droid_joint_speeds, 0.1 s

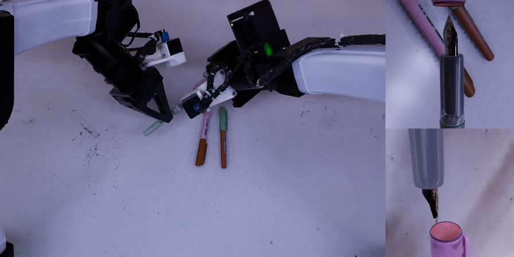R joints 33 106 65 -8 -7 -99, 388 -28 86, 48 47 -74, 53 52 67, 17. L joints -22 119 87 -62 44 20, 305 62 82, -30 -62 -73, -53 -53 67, 10. Camera -109 1 695, 53 1 -85, 2 -100 0

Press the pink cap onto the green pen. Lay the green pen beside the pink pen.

[-0.01, 0.00, 0.00, 0.00, 0.00, -0.01, 0.99, 0.01, -0.03, -0.09, 0.07, -0.03, -0.05, 1.00]
